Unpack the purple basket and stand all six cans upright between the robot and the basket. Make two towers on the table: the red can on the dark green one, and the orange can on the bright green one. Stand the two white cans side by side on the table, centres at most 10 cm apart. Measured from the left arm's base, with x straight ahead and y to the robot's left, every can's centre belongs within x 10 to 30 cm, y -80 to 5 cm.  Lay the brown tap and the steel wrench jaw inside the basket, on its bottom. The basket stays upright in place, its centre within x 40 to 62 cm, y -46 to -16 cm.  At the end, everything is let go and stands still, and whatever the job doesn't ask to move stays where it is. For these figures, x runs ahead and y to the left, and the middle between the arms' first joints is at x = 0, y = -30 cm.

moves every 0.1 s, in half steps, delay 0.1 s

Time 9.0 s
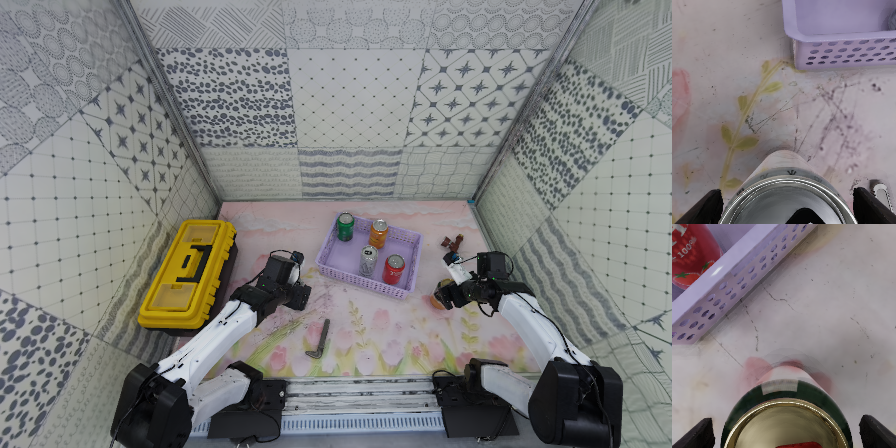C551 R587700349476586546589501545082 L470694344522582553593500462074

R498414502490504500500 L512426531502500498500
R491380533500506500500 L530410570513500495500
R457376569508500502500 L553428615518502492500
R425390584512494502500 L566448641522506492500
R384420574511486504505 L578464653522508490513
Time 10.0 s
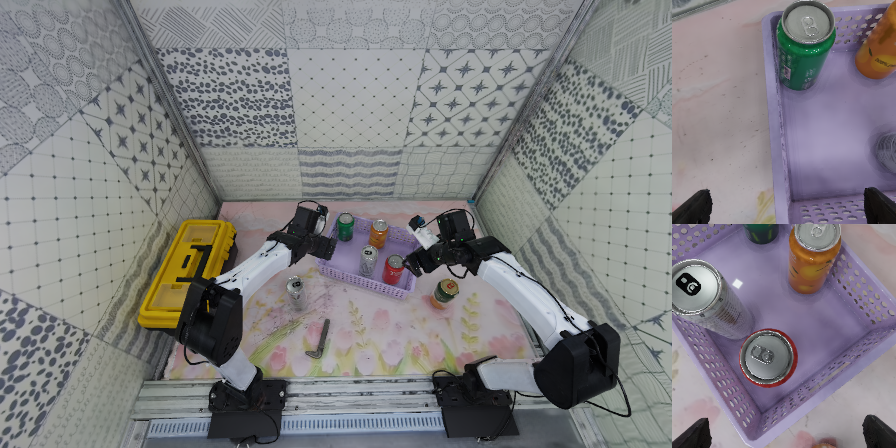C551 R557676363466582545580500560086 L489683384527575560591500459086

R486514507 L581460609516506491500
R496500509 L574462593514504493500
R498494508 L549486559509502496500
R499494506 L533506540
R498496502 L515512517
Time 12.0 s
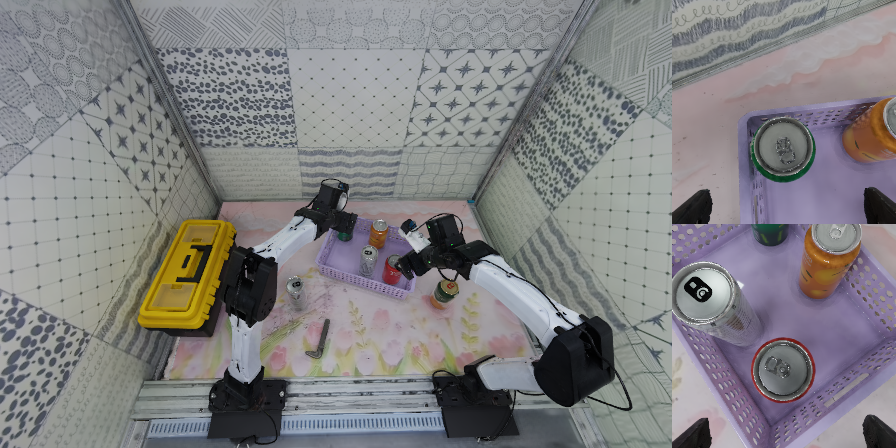C551 R554679364466582547581500559086 L505680406532568566590500457086

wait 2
R494526509 L505526513
R486554519 L513548527
R475584530498498500500 L521574545
R469604540 L525588554
R471594543 L522570552
R475574542 L519550545507500497500
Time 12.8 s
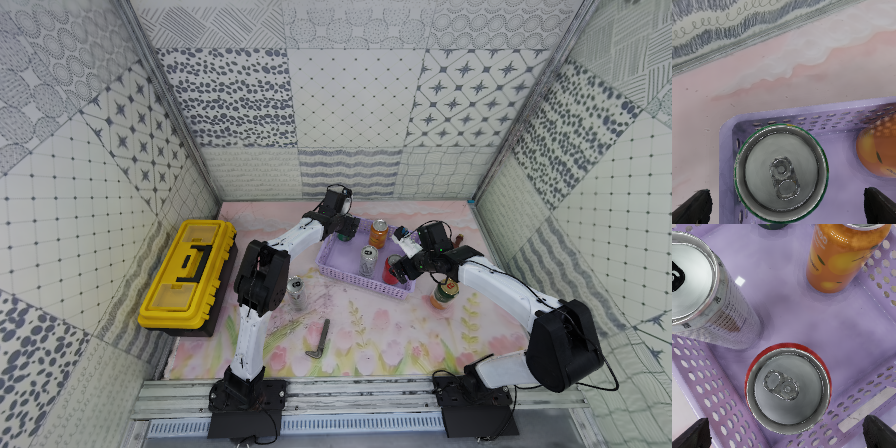C551 R551692366466583544580501560086 L508694412531571564590500457086

R482536535507502504500 L510514531507500495500
R488514526507502504500 L506492522509500496500
R493506515 L500494510
R496508509 L499494506
R499512504 L497496505
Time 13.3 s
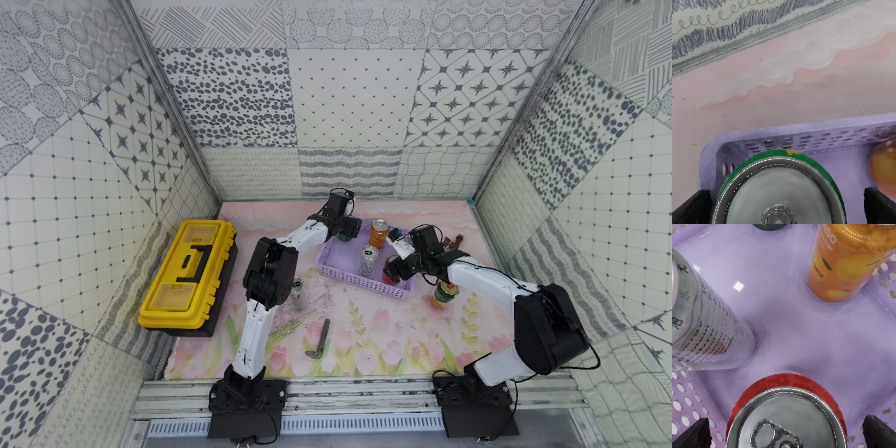C551 R548697370465581547580500560086 L510698416531569566590500457086

R500514502 L497498504
R502512500
R502506500
R500502500498500498461 L500500500500502500461
R500502500498500500461 L498502500498502500461
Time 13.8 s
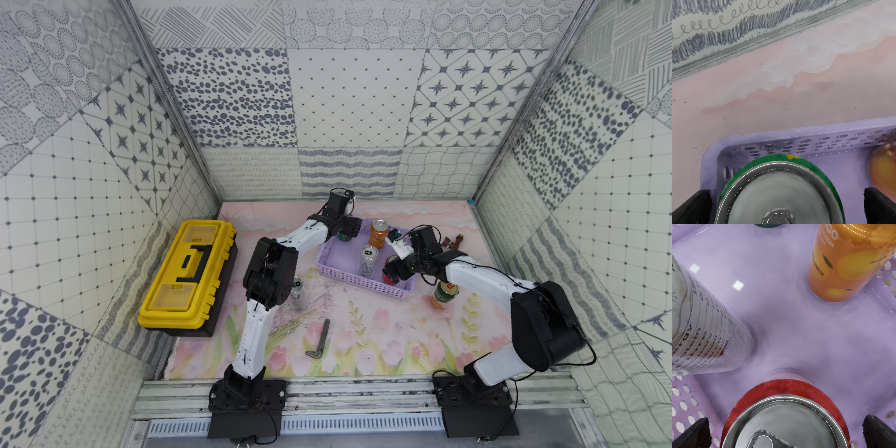C551 R548699371465581546580500560077 L510698417531568566590500457078

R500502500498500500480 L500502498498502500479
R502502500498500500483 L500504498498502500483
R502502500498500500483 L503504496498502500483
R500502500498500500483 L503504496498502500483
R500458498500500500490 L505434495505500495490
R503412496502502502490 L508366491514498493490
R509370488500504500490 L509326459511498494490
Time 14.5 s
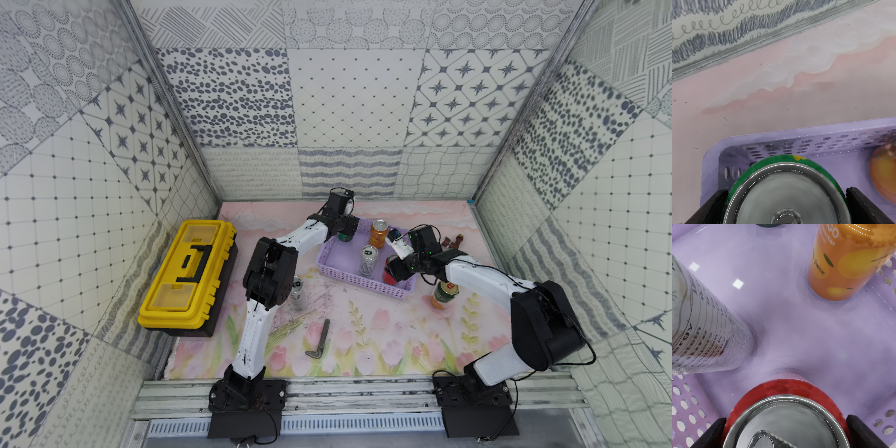C551 R549699370466583544580501560065 L510698416531569565590500457065

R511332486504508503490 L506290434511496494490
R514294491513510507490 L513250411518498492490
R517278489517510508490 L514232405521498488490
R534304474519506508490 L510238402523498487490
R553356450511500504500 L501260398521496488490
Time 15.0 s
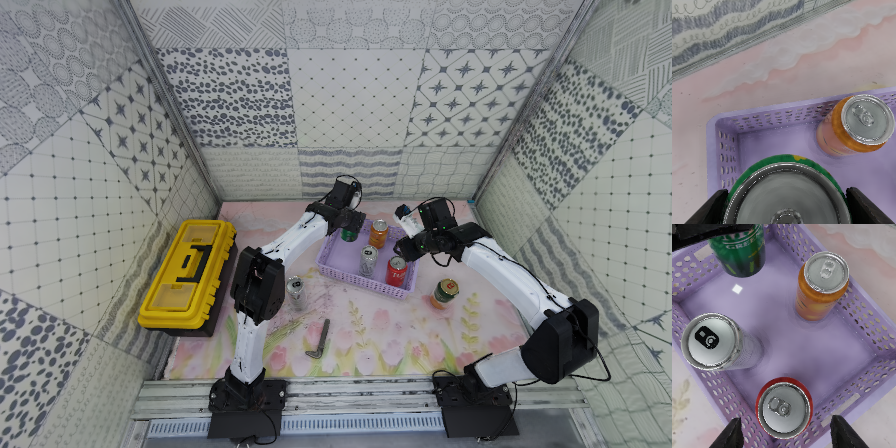C551 R549667371466580549583500556048 L514673401533572561588499453065

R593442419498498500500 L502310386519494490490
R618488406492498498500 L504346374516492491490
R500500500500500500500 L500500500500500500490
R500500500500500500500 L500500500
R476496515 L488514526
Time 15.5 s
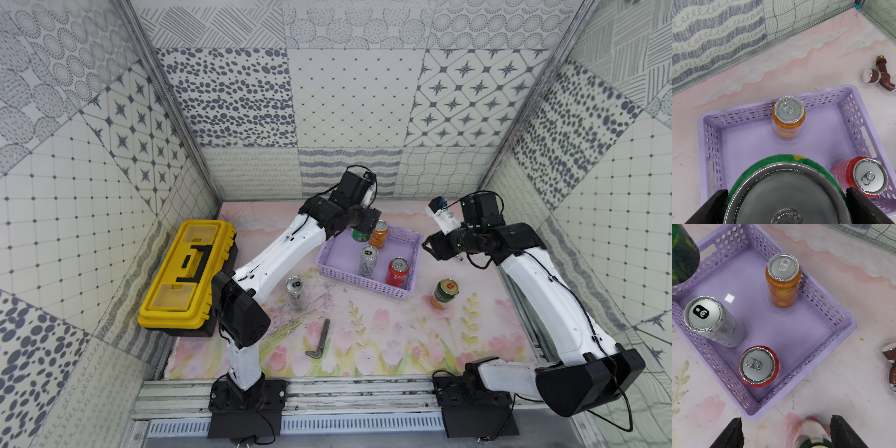C551 R562656364468579552585500553048 L520651383538569561585498448065

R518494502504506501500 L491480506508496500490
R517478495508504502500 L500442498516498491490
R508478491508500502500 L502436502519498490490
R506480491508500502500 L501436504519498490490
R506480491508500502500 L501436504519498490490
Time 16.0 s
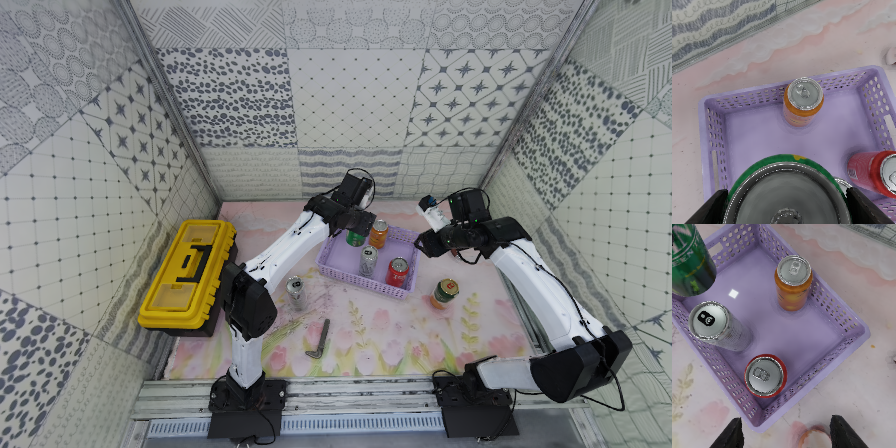C551 R561658366468581550585500553048 L518659385533575557587500450065

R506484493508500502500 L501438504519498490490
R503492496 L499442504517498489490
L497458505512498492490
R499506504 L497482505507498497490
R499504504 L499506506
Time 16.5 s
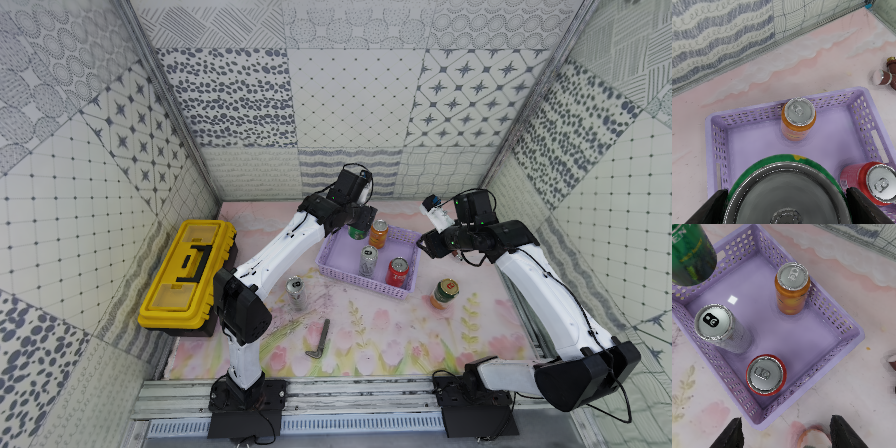C551 R562655364468579553585499553048 L518650385537568563587499450065

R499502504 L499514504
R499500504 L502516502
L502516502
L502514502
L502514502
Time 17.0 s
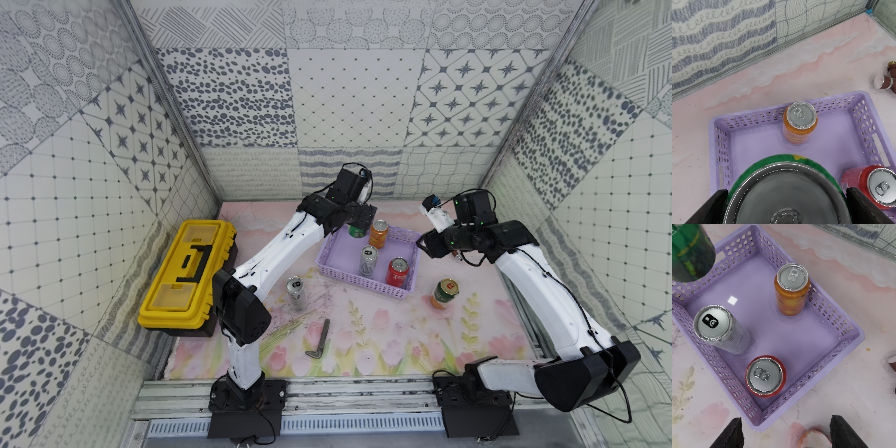C551 R562655365468578553585499553048 L518649385537567564587499450065

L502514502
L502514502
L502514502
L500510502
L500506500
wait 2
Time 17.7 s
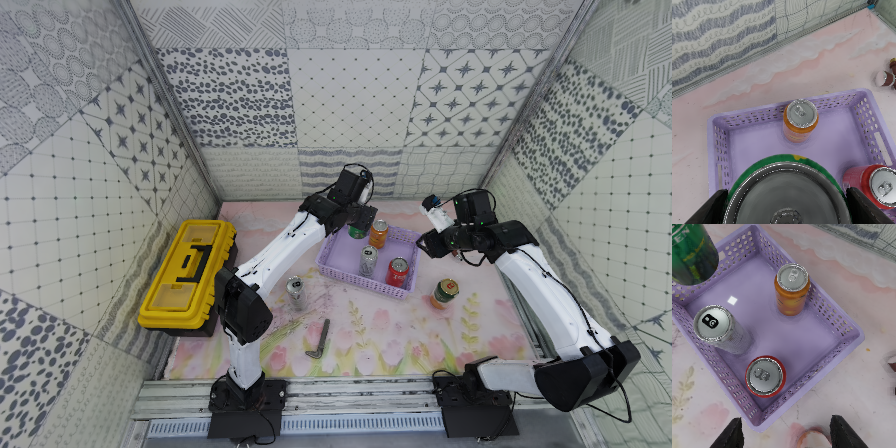C551 R562655365468578553585499553048 L518651386537568563587500450065

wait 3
R503482496500502500500
R504466493500504500500
R495474497505508503500
R485490501511510504500
R475544495507516506500
R462580486505520507500
R468602477497518504539
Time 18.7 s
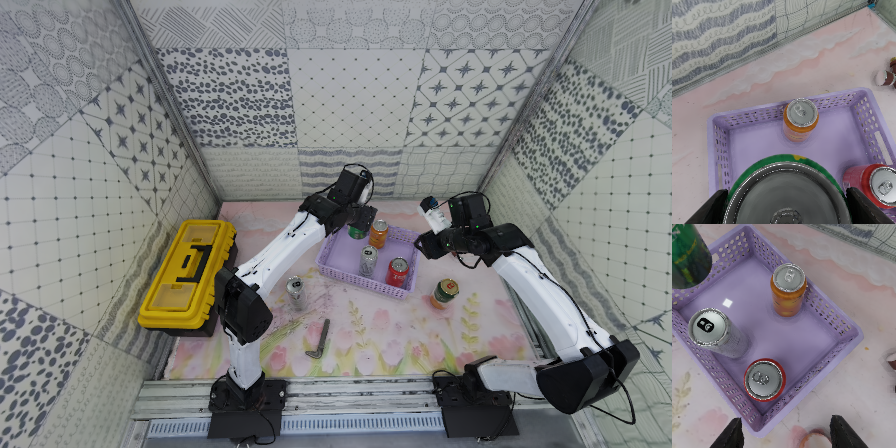C551 R560659364471578555587498549048 L518651386536569563587500450065

R477604475494516501539
R488572491496512501521
R489546502500506502500
R489512512505504505500
R490504510505502505500
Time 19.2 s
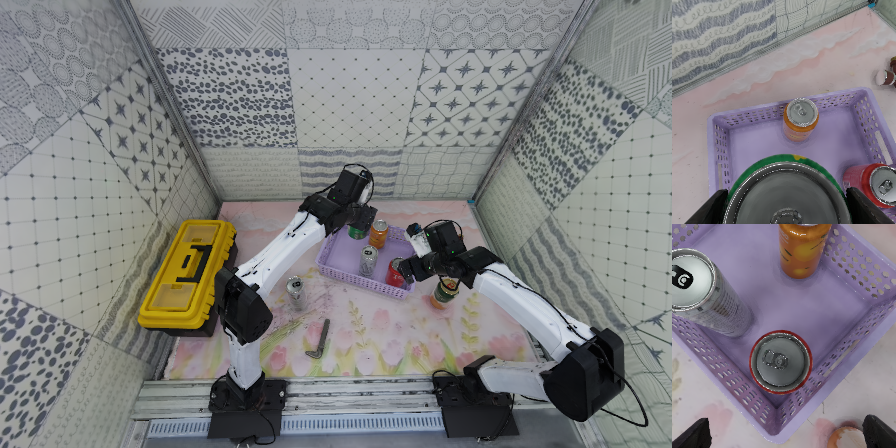C551 R557679359475583550589500545086 L518651385536569563587500450065

R493502505
R494500501
R496500499
R496502497
R497502495
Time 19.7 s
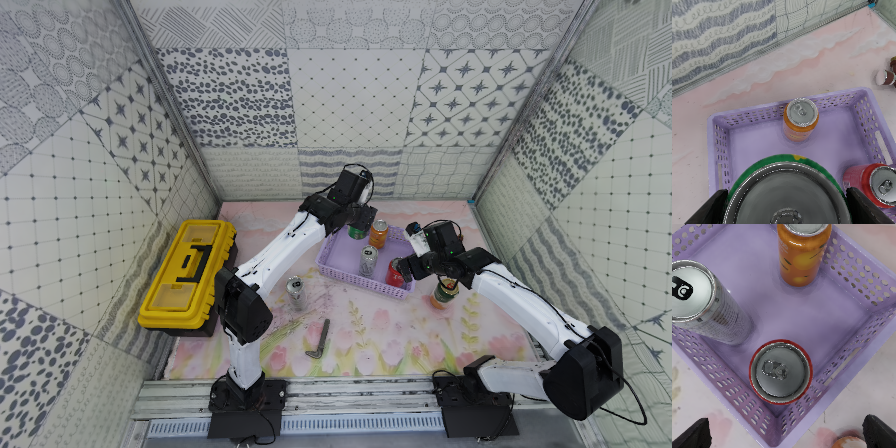C551 R556679361474582552590500544086 L518651385536569563587500450065

R497502495
R496500497
R498496500
hold
hold
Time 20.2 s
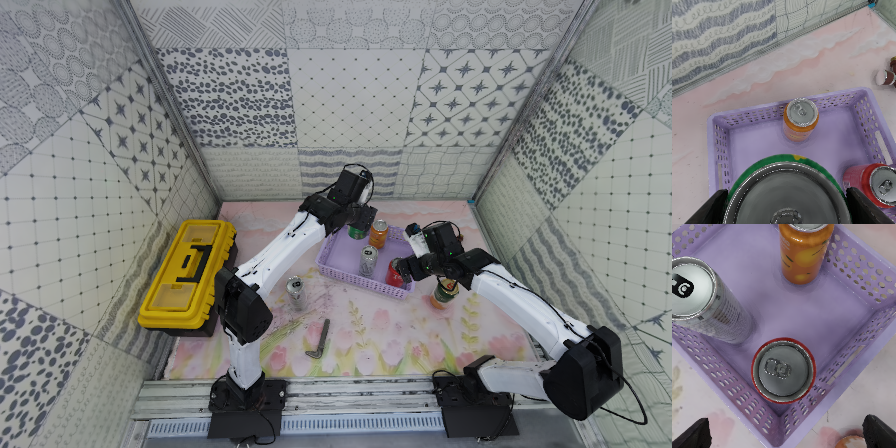C551 R556680360474582551590501544086 L518651385536569563587500450065

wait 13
R494524511
R488550520
R481584531
R478616536
R478610534
R480586535
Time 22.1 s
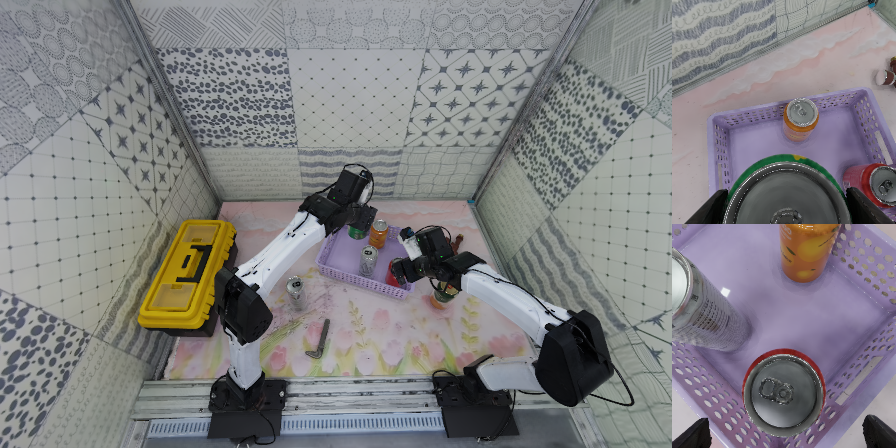C551 R553691364475583550590501544086 L518651385536569563587500450065

R484546527
R490524518
R496518507
R500522500
R501524494
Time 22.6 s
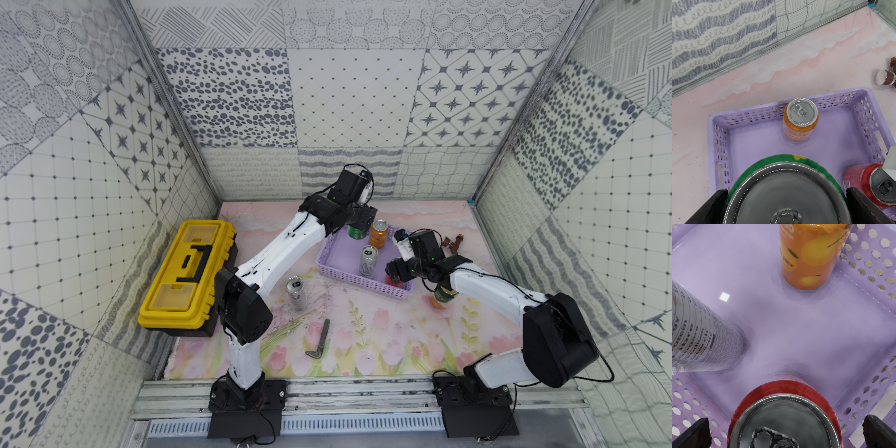C551 R551696368473580553590501544086 L518651385536569563587500450065

R502526492495500497500
R504526493495500497500
R501518494
R500510498496500497461
R500502500500500500461
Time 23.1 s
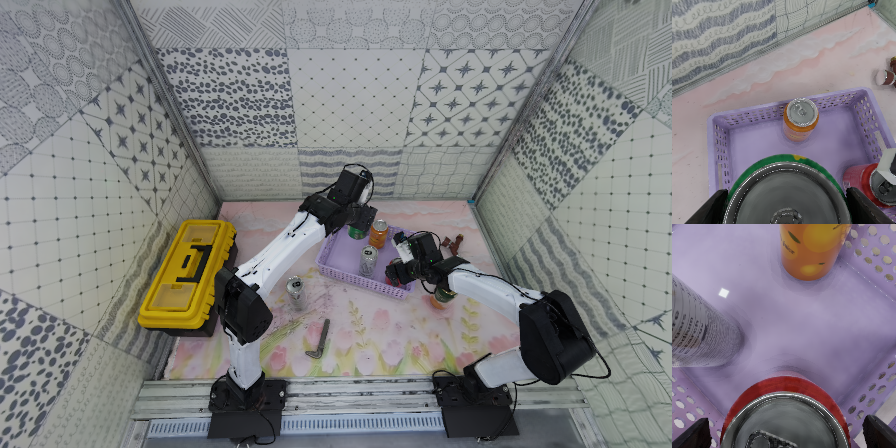C551 R551699368474582551590500544077 L518651385536569563587500450065

R500500502500500500480
R500500502500500500483
R500500502500500500483
R500500502500500500483
R498464510498498500490
R495428515498494500490
R498386547496494499490
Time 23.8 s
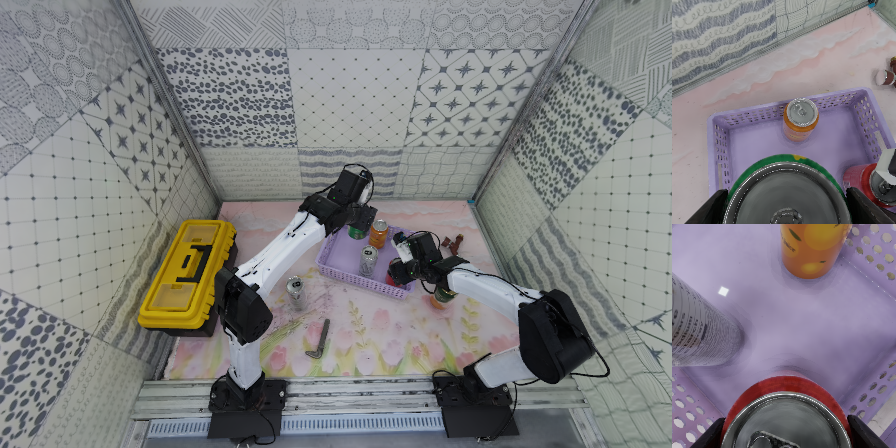C551 R551699367475583550590500544065 L518651385536569563587500450065

R498350577502492502490
R506332599509494506490
R517336592511494506490
R544366524507490506490
R563390462503488505490
